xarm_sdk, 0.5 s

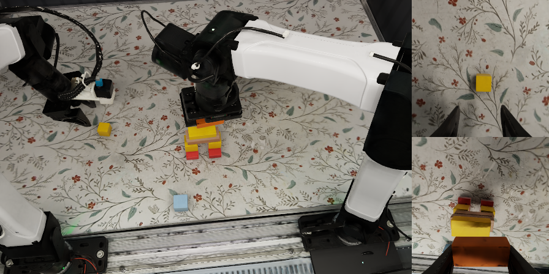R 227 -31 137, 13 2 -99, 12 -99 -1, 57. L 304 244 77, -7 -33 -94, -98 18 1, 49. Camera -114 11 708, 46 -5 -88, -10 -100 0
right.set_servo_cartesian([227.2, -30.7, 137.2, -179.6, -7.5, 6.8])
right.set_gripper_position(507)
left.set_servo_cartesian([304.3, 244.0, 76.6, 179.7, -19.8, -100.2])
left.set_gripper_position(433)

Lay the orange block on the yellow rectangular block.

right.set_servo_cartesian([227.8, -17.9, 136.0, -180.7, -8.8, 2.2])
right.set_gripper_position(447)
left.set_servo_cartesian([304.3, 243.8, 76.8, 179.7, -19.9, -100.2])
left.set_gripper_position(435)
